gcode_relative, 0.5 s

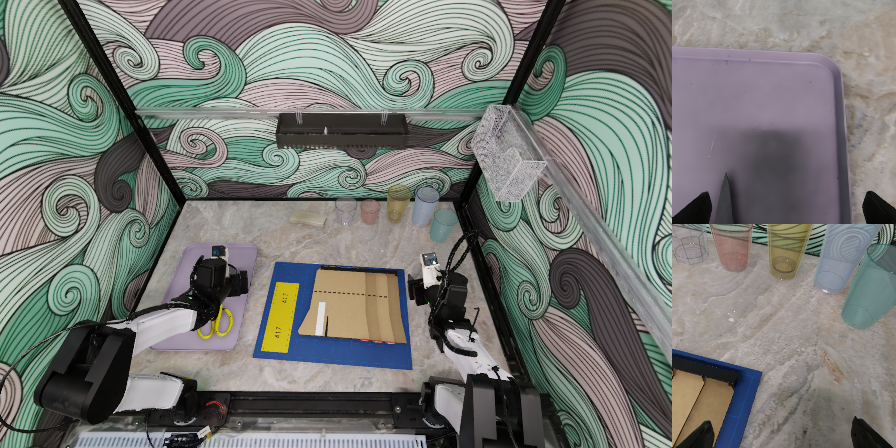R 328 -317 118, 89 7 -46, 15 -98 15, 78. L 346 268 78, 77 8 -63, 9 -100 -2, 85. Camera -127 -68 887, 65 1 -76, 1 -100 0

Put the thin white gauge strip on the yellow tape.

T1 G91 G1 X-62.5 Y10.5 Z-4.2 A-4.6 B8.4 C17.7 S61.9
T2 G91 G1 X-27.5 Y-64.5 Z5.4 A-0.7 B5.6 C-2.1 S74.5
